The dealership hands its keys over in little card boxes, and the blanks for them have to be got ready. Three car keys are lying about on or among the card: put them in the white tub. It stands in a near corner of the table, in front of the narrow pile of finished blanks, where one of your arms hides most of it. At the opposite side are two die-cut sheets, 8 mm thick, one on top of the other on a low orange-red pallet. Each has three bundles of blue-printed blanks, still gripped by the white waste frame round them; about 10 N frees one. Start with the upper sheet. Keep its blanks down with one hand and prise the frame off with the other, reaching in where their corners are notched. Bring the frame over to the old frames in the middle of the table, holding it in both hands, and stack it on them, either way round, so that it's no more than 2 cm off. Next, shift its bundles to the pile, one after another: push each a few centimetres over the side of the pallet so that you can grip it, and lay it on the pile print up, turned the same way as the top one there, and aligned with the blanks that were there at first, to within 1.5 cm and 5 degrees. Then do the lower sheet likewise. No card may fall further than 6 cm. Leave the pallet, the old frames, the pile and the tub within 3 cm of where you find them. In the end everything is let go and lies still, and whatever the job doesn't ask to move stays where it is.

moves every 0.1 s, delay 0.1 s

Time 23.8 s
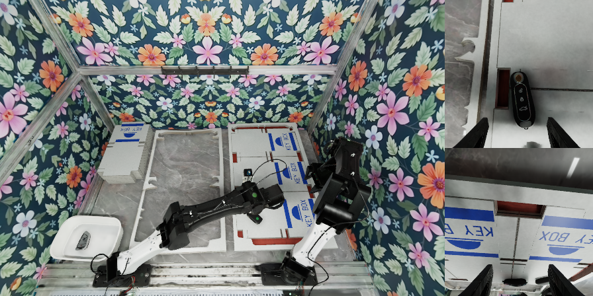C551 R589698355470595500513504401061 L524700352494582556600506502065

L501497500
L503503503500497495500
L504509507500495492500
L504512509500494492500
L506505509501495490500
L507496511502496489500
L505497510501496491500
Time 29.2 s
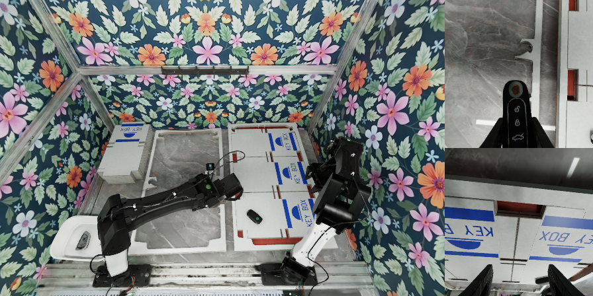C551 R589698355470595500513504401061 L486690348494587550600505504031

L462508493494503499490
L462508493494503498490
L462509492495503499490
L462509491495503499490
L462509490495503499490
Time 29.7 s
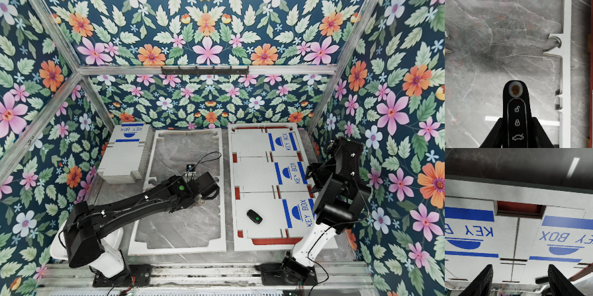C551 R589698355470595500513504401061 L468690346493588547600506503031

L462510490494503499490
L461510489494503499490
L462510489494503499490
L462511487494504499490
L462511487494504499490
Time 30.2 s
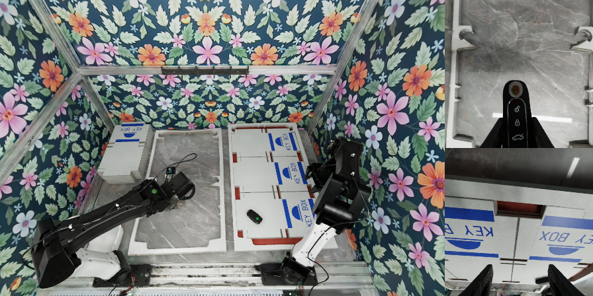C551 R589698355470595500513504401061 L451690343493589544600507502031

L462511485494504499490
L463511484494504500490
L463512483493505500490
L462513482493505501490
L462513482493505501490
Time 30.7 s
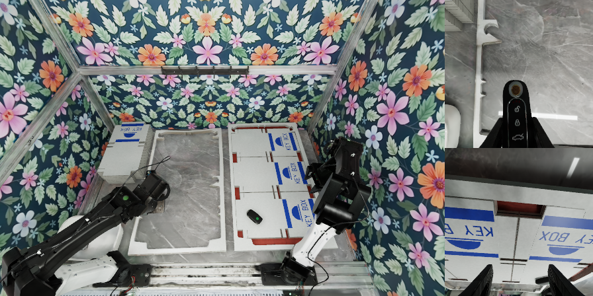C551 R589698355470595500513504401061 L434690339493590543600507502031

L463513480492506500490
L464513480492506500490
L466514480492507499490
L468514479492508499490
L469514480493509499490
